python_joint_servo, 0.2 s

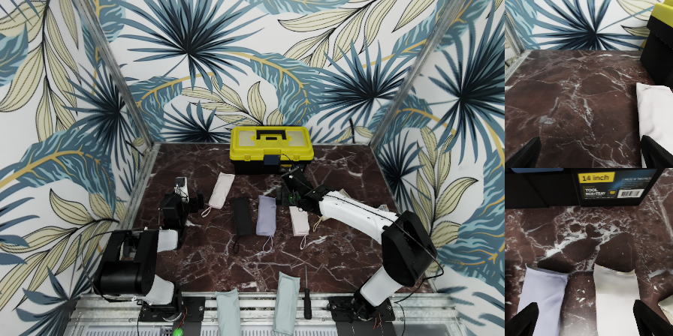R joints 36 95 66 -26 16 30, 367 -96 110, 59 9 -80, 5 -100 -7, 89. L joints 0 87 22 45 -1 -1, 391 303 92, 93 0 -37, 1 -100 2, 94. Camera -110 61 881, 62 -1 -78, 0 -100 1
right.servo_j([0.629, 1.661, 1.145, -0.461, 0.287, 0.517])
right.gripper.move(0.089)
left.servo_j([-0.004, 1.515, 0.383, 0.777, -0.011, -0.024])
left.gripper.move(0.094)

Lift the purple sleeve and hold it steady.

right.servo_j([0.730, 1.917, 1.548, -0.924, 0.264, 0.764])
right.gripper.move(0.088)
